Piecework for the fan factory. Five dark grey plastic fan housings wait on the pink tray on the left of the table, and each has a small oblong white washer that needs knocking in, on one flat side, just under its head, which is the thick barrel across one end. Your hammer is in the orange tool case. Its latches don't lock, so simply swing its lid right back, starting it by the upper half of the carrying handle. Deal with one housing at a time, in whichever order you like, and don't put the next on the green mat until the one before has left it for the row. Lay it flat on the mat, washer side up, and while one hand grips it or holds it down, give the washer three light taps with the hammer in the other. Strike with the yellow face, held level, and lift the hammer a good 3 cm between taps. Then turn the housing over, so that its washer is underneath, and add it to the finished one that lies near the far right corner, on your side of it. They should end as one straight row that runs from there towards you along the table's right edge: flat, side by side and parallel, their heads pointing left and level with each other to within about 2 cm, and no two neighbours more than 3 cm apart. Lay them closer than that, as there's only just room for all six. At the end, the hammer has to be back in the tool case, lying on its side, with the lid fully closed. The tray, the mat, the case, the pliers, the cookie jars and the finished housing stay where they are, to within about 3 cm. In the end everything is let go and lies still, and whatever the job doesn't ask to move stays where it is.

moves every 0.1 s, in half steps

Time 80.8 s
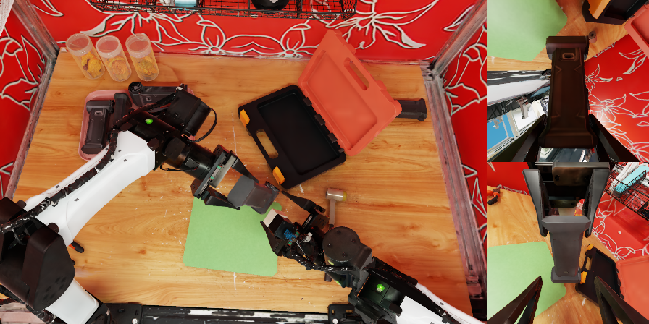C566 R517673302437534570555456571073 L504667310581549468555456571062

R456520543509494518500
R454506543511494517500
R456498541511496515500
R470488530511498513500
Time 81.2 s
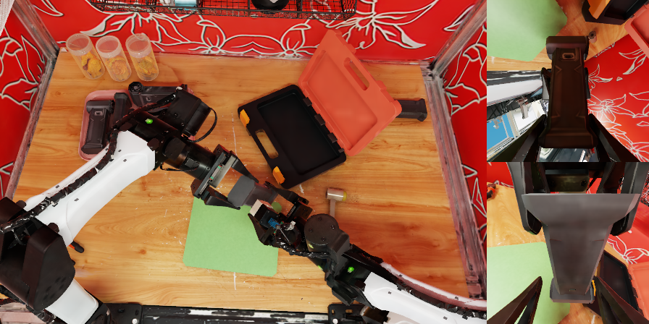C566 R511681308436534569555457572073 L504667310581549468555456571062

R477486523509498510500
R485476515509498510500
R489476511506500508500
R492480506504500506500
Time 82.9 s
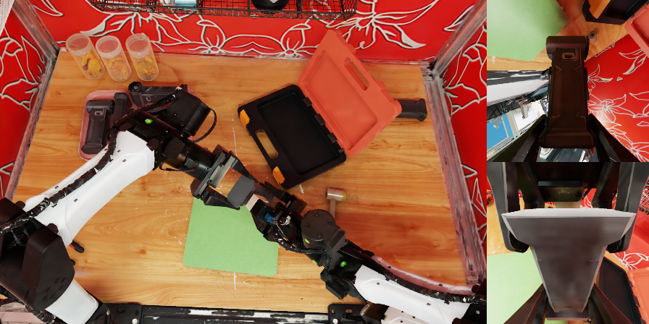C566 R508679311434529569556457571049 L503667309581549468555456571062

R500500498500500500460
hold
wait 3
L500502500500500500523
L500502498500500500523
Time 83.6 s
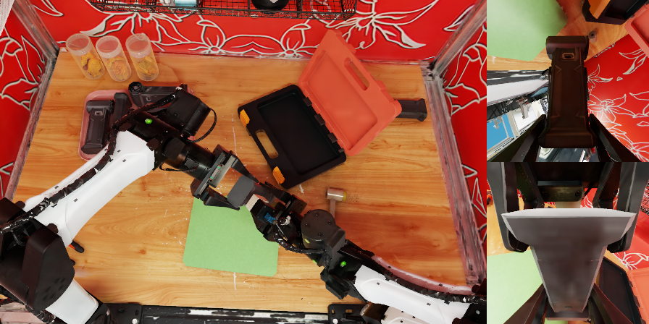C566 R508679311434529569556457571049 L503667310581549468555455571073

L490498501500502500521
L480494503
R500496502 L459488512502504502500
L441484519506506502500
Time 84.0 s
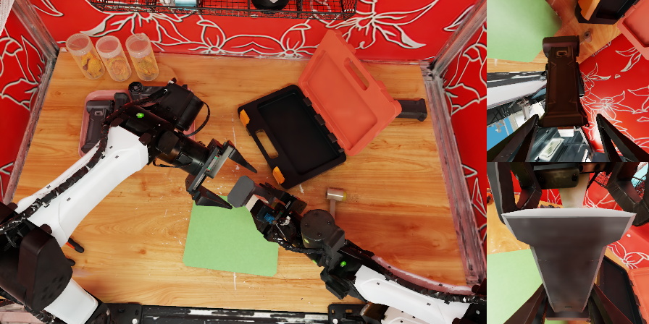C566 R508679311434530569556457571049 L500663312582549471554450568084

R508498504496506504490 L429496528522514503491
R516498507490512509490 L428514532536520502491
R537498518479528517490 L432544536552530505490
R558498527469544524490 L436564542565536508495
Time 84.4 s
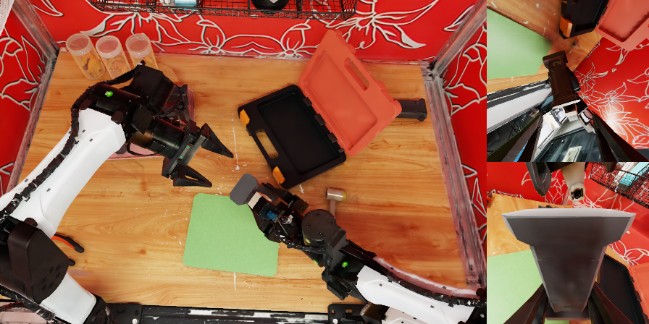C566 R510679311437530571561463570049 L490659321582553478556433549072

R580502536458560532490 L439572550573542512492
R594504539450568537490 L437572556579546512494
R600504538446574539490 L433570564579548516492
R600502536446576541490 L432572566579552518494
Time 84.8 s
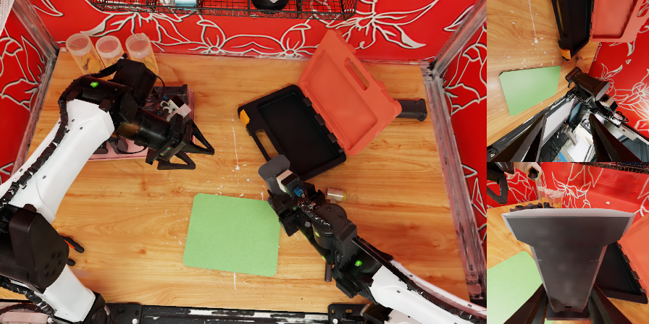C566 R523678317455538581585489552049 L481664330577563487564423508062

R600506528446576541490 L428572570577556520492
R603514522444576541490 L426574572575558522494
R607520516444576541490 L422574576574560526492
R607520510444576541490 L420574577572564528494
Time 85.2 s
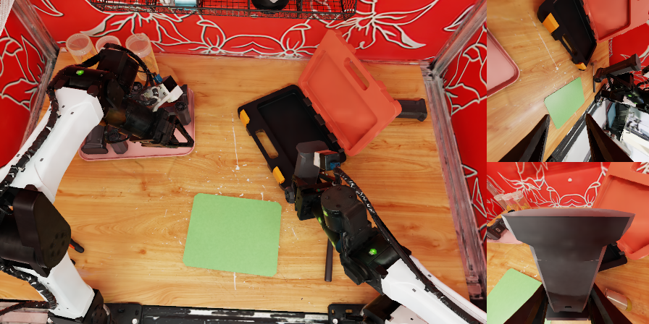C566 R538677323476551583597517517049 L471669342569572497566435462052

R606520502444576541490 L419574583570568532495
R604520496444574541490 L415574585566570534500
R600526488444572543490 L413576585562572537500
R597534483442570543490 L411576583558574539500
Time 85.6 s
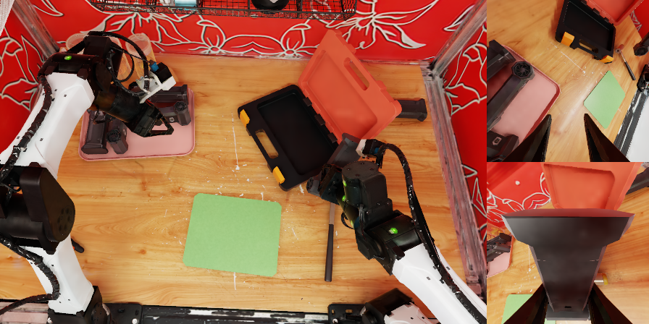C566 R555677326495567574590536474049 L459674355558581506555466424049

R595540475440568543490 L409578583552576541500
R591538471440566543490 L407578583549576543500
R588538465442566545490 L414576575538572540500
R586538461442566545490 L419574563530566538500
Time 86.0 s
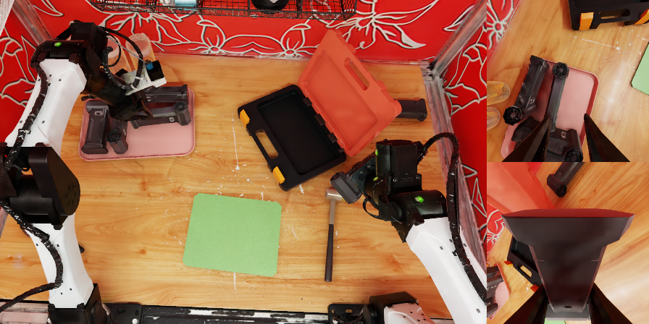C566 R572681326504583555564541435049 L447680370546588514529501404049

R586540457442566545490 L440564541518550531500
R584540453442564545490 L459558522507536524500
R583538449445562547490 L478550503497522514500
R581538447445562547490 L490544495490512509500
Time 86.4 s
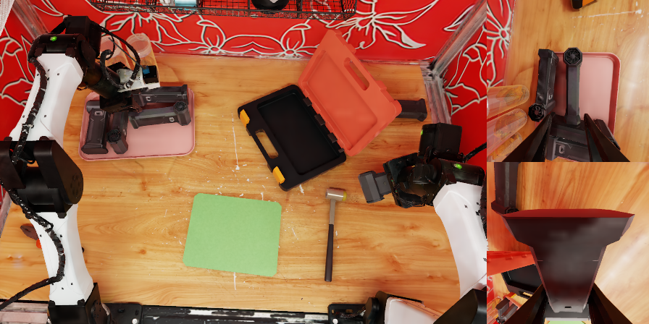C566 R591686323501594533527532409049 L441683375539590517511514402049

R576538462450554541490 L493544488486506505500
R571536476456544537490 L495544488486502505500
R554530507468530528490 L495546488484500503500
R542522532475518521490 L495546488484498503500
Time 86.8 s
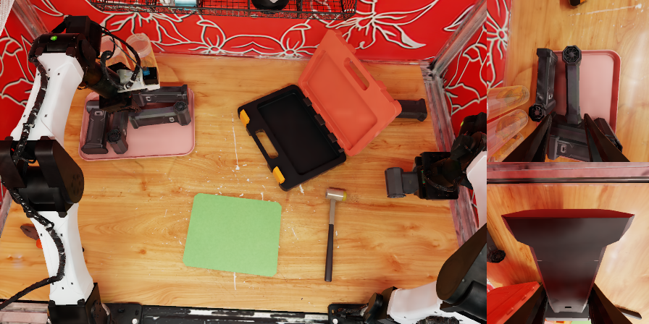C566 R607692326494598518500518402049 L441684375538591516509514401049

R521514559481508515490 L497540490486498503500
R506510572485504513490 L498524492492498500500
R494508578485504511490 L500508494
R482508579483504511490 L500502496
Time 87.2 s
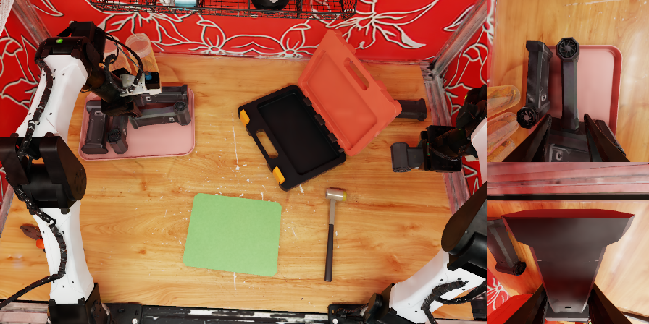C566 R612692341493598519499519402049 L440688374537592512509510401049

R480510577483504511490
R478512573481504511490
R477514555481504511490 L500496500
R474514544480504509490 L500494500
